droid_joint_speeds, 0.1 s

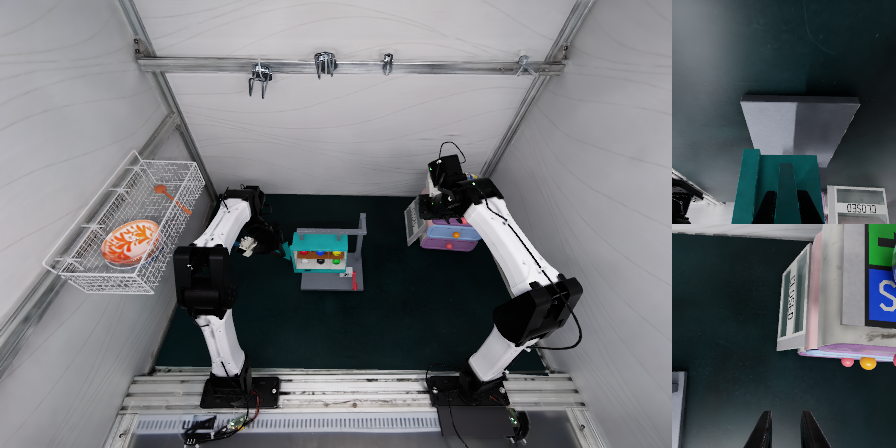R joints 16 98 106 -64 13 12, 421 -227 282, 58 -8 -81, -3 -100 8, 20. L joints -3 111 97 -77 25 -91, 363 224 145, -2 -42 -91, 100 -1 -2, 10. Camera -125 64 865, 64 -2 -76, -1 -100 1

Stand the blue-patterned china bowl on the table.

[-0.14, 0.54, 1.00, -0.37, 0.17, -0.24, 0.77, 0.00, 0.00, 0.00, 0.00, 0.00, 0.00, 1.00]
